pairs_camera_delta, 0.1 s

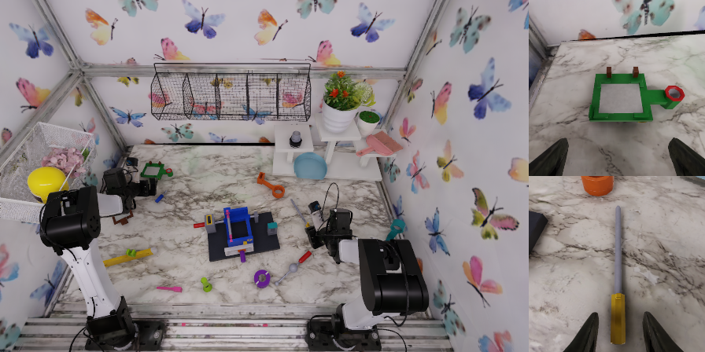R 174 189 947, -29 -5 96, 91 -33 25, 40. L -479 17 1048, 0 -34 94, 100 6 2, 95. Camera 881, 1 -63 -77

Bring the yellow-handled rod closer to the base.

R: position x=-2 y=+1 z=+8 rotation rx=-0.4 ry=+0.3 rz=+0.4 grip=+1 | L: position x=+0 y=+0 z=+0 rotation rx=+0.0 ry=+0.1 rz=+0.1 grip=+1
